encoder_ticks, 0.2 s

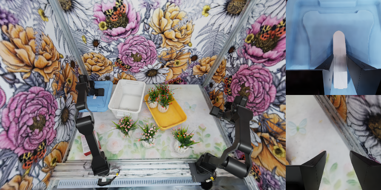R joints -31 72 66 -55 0 0, 260 -465 190, 42 -27 -87, -52 -85 1, 43. L joints 19 123 109 -44 10 16, 523 450 130, 56 0 -83, -1 -100 0, 19. Camera -141 89 882, 65 -3 -76, -2 -100 2
1691,2862,2803,1424,2051,2044,43,2261,3447,3291,1547,2167,2231,19

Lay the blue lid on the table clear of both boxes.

1691,2862,2803,1424,2051,2044,43,2263,3467,3199,1657,2168,2234,0
